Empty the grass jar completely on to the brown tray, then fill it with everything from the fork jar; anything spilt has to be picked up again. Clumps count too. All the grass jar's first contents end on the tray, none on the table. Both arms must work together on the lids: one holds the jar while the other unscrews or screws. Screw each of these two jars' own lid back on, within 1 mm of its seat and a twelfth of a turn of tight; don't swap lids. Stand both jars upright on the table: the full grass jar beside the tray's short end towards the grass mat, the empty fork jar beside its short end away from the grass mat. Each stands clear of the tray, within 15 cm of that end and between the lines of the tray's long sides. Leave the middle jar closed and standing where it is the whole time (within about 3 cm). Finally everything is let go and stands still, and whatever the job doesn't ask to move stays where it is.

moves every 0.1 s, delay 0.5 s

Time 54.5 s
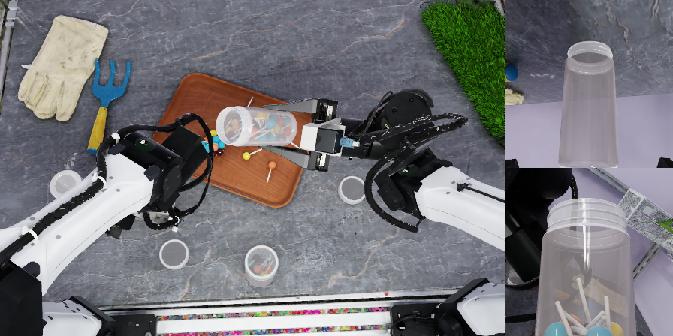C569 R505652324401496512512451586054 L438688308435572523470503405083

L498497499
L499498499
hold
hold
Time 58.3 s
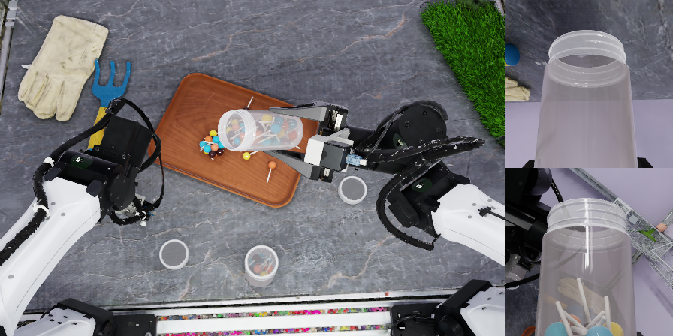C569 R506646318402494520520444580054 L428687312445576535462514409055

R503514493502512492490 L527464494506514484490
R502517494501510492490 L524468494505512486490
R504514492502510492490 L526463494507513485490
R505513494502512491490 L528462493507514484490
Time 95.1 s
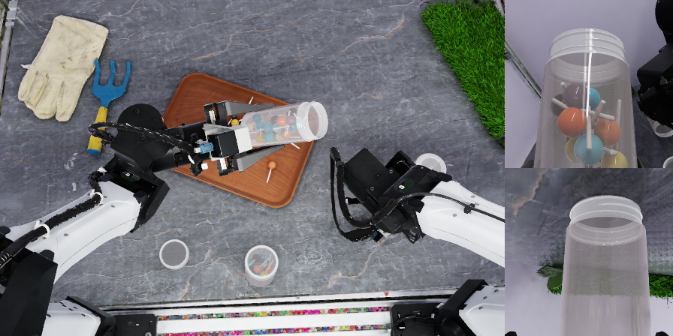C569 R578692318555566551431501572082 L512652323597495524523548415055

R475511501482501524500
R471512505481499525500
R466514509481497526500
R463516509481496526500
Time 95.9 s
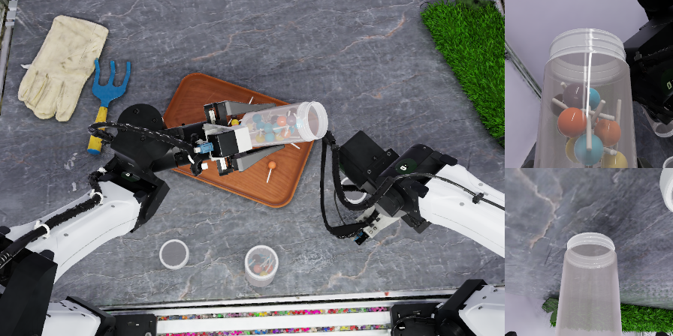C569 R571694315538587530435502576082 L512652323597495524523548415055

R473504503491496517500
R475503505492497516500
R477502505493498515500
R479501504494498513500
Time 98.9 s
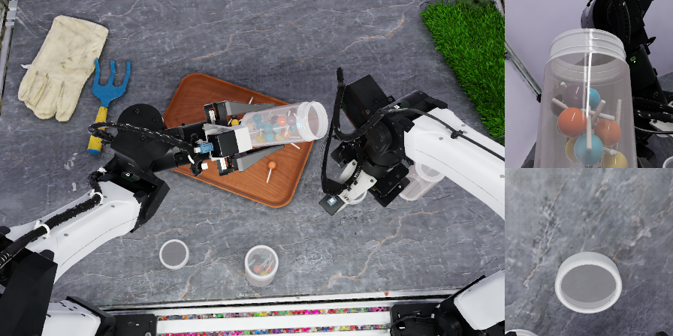C569 R553703320498600500433499574082 L512652323597495524523548415055

R500511496
R500512496
R500513496
R500512495
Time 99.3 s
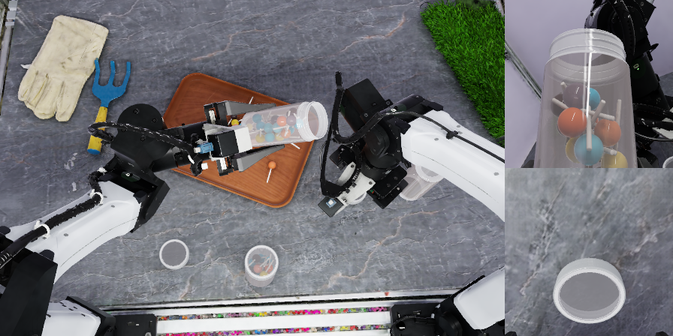C569 R553706320498600500433499574082 L512652323597495524523548415055

R500512495
R500512495
R500512495
R500513495
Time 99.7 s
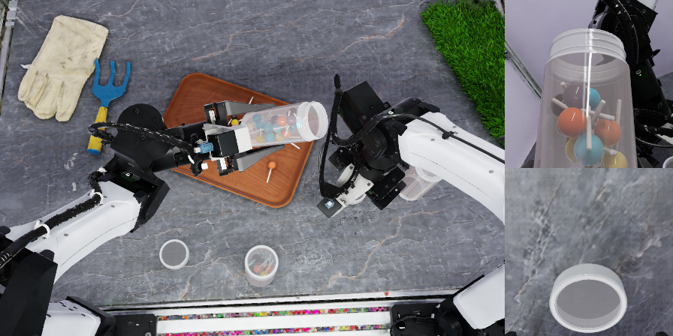C569 R552708320498600500432499574082 L512652323597495524523548415055

R500513495
R500513495
R500513495
R500513495
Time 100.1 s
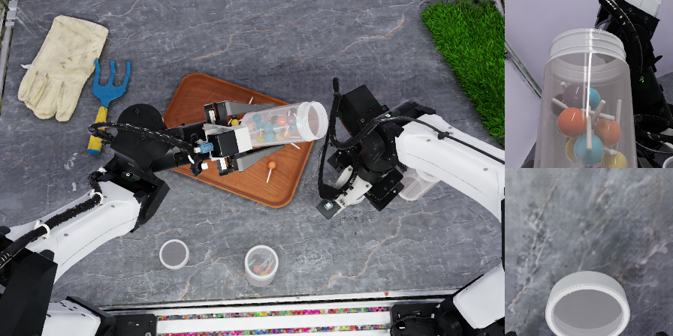C569 R553710320498600500432499574082 L512652323597495524523548415055

R500512495
R500512495
R500513495
R500513495
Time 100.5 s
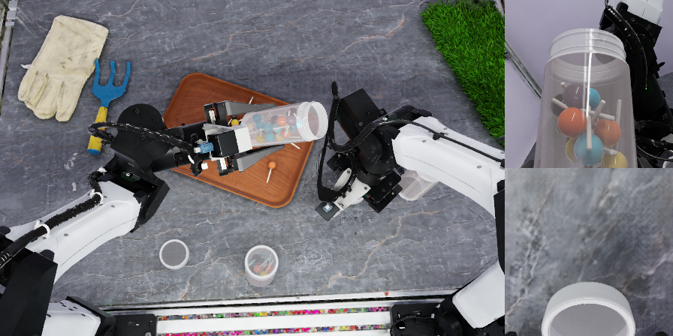C569 R553713320498600500432499574082 L512652323597495524523548415055

R500500500500500500500
R500500500
R499499501
hold
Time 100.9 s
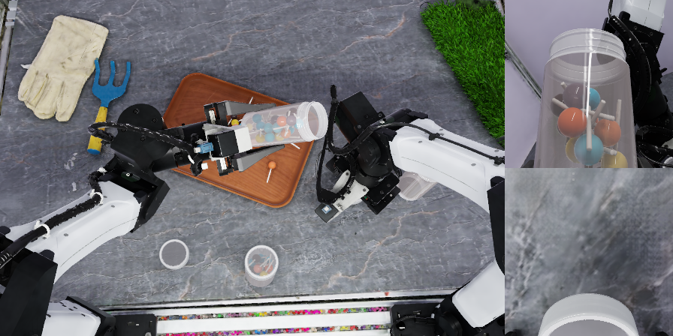C569 R553715320498600500432499574082 L512652323597495524523548415055

R498499500500500500490
R499498499500500500490
R499499499500500500488
R500499499500500500493
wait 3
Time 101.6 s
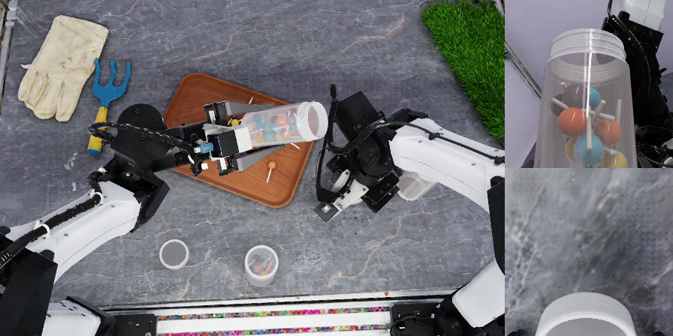C569 R552715321498600500432499574073 L512652323597495524523548415055

hold
R500499499500500500495
R500499499500500500495
hold
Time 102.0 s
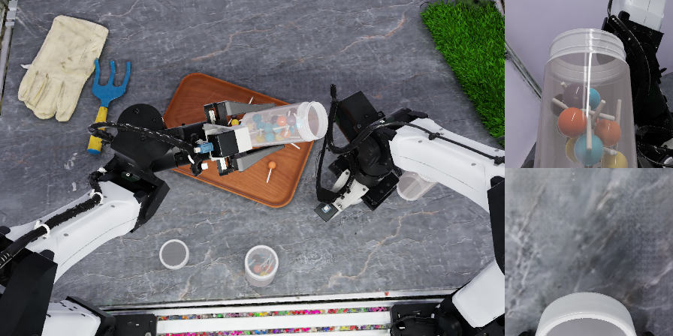C569 R552715321498600500432499574066 L512652323597495524523548415055

hold
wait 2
R500499500500500500494
R500499500500500500494
hold
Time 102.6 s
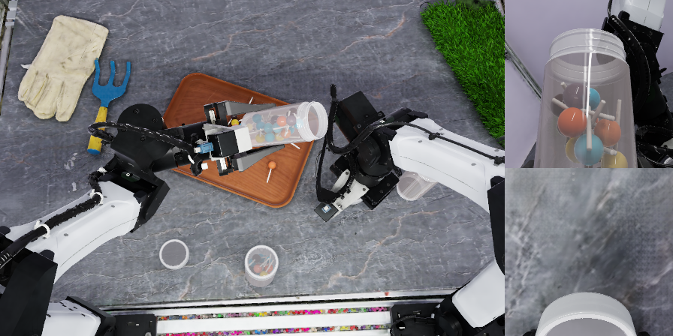C569 R552715321498600500432499574062 L512652323597495524523548415055

hold
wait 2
R500499501501500500460
R500499501501500500460
R499499501501500500460
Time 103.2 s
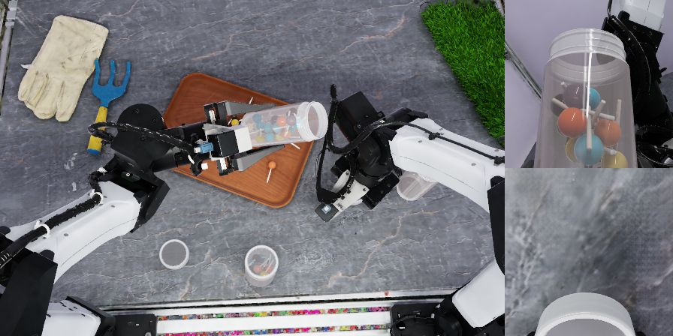C569 R553715320498600499432499574057 L512652323597495524523548415055

R500499501501500500460
R500499501501500500460
R499491501501500501490
R499483501
R495464500503498507490
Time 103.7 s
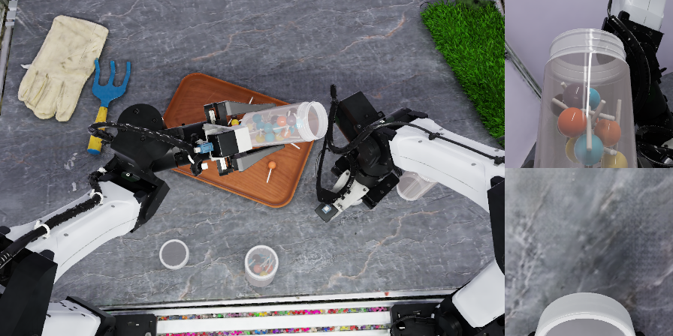C569 R553715320498600499432499574056 L512652323597495524523548415055

R492448499505497512490
R489437495507496517490
R486435493507494519490
R485439491507493520490
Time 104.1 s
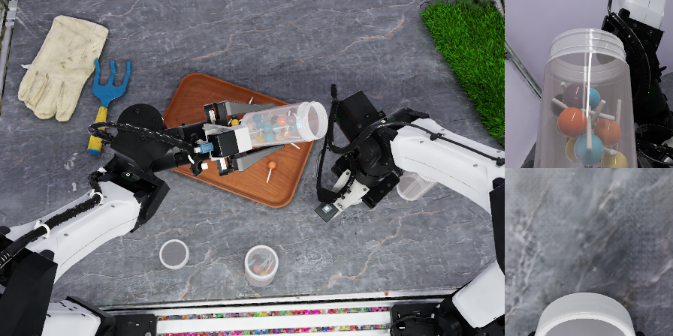C569 R552713320498600500432498574056 L512652323597495524523548415055

R483443491506493521490
R484443491506493522490
R484439492507493523490
R485435492508492523490
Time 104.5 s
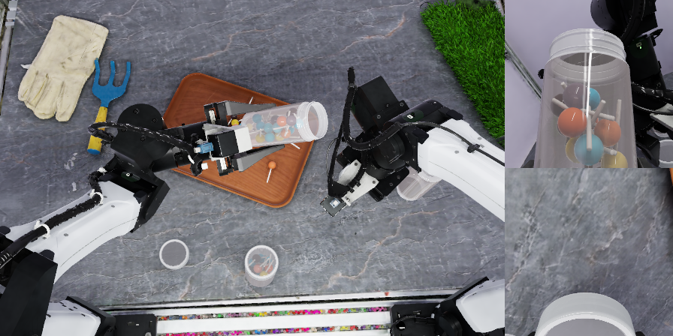C569 R549694321482598511432480570056 L512652323597495524523548415055

R486433491509492523490
R486434491509492523490
R486436491509491524490
R480441496509490524490
